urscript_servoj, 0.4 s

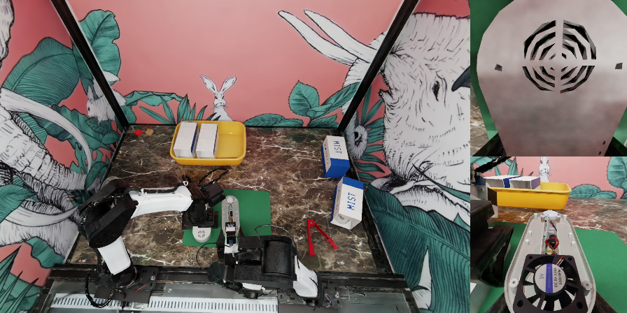R joints 87 120 24 60 75 34, 177 -34 42, 98 14 -15, 15 -99 1, 61. L joints -48 103 59 -46 -1 -56, 195 81 20, -1 1 -100, 12 -99 -1, 87. Camera -106 -73 878, 60 5 -80, 8 -100 0
servoj([1.5108, 2.0880, 0.4174, 1.0508, 1.3156, 0.5883]) # right
rq_move(91) # right
servoj([-0.8408, 1.7912, 1.0341, -0.8110, -0.0200, -0.9761]) # left
rq_move(22) # left

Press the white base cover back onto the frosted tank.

servoj([1.5077, 2.0844, 0.4125, 1.0328, 1.3007, 0.5908]) # right
rq_move(201) # right
servoj([-0.8425, 1.7910, 1.0370, -0.8131, -0.0197, -0.9778]) # left
rq_move(134) # left
